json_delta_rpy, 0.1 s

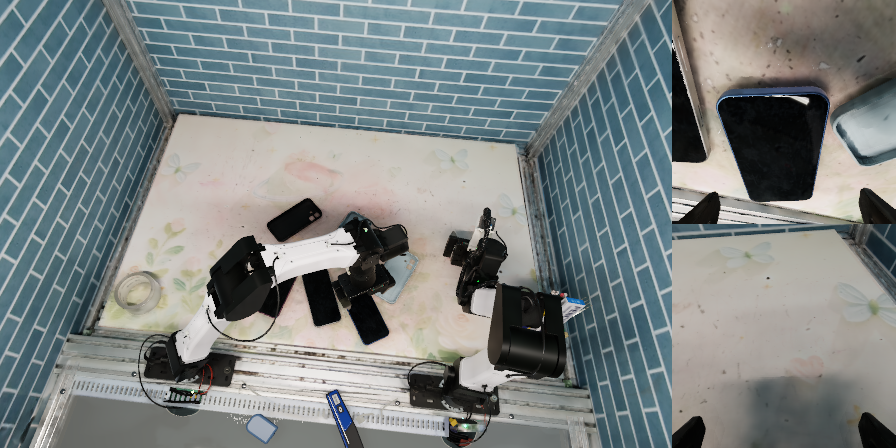R 379 -355 56, 87 -13 -48, -14 -99 1, 94. L 191 -85 57, -17 -14 -97, 50 -87 4, 88. Camera -128 -24 988, 48 3 -88, 10 -100 2

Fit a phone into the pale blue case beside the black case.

{"left": {"position": {"x": 0.2, "y": -0.5, "z": -0.1}, "rotation": {"roll": -0.3, "pitch": 0.0, "yaw": -0.1}}}
